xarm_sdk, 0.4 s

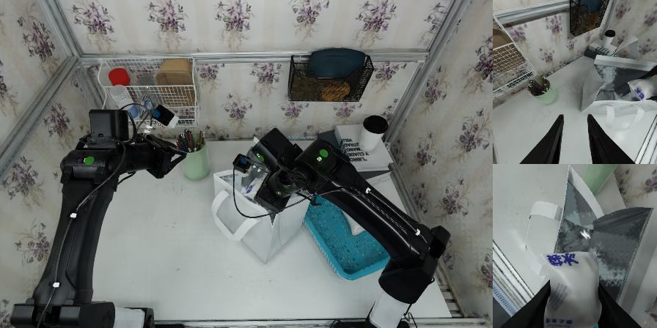R 272 -23 288, 38 24 -89, 84 -49 23, 51. L 342 201 369, 63 -56 -54, -66 -75 1, 30. Camera -145 35 886, 65 -1 -76, -1 -100 0
right.set_servo_cartesian([271.9, -22.6, 287.6, 165.6, -23.1, 65.4])
right.set_gripper_position(489)
left.set_servo_cartesian([342.3, 200.9, 368.6, 179.4, -57.0, -40.9])
left.set_gripper_position(288)

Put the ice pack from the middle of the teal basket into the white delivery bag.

right.set_servo_cartesian([312.1, -12.3, 291.4, 151.0, -17.8, 65.9])
right.set_gripper_position(427)
left.set_servo_cartesian([342.3, 200.9, 368.6, 179.5, -56.9, -40.9])
left.set_gripper_position(286)
